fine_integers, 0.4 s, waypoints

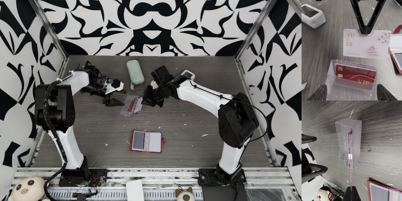R 321 44 128, 9 63 -77, -21 -75 -63, 0. L 355 149 111, -5 -86 -51, -100 7 -1, 66. Camera -93 18 839, 51 -1 -86, 0 -100 1
32075,4408,12752,-24396,2933,-134,14,35452,14884,11097,15213,-16442,8832,6564

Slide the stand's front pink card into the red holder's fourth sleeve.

29133,3405,14909,-22031,837,132,0,30555,12673,13338,15205,-14849,9804,9120
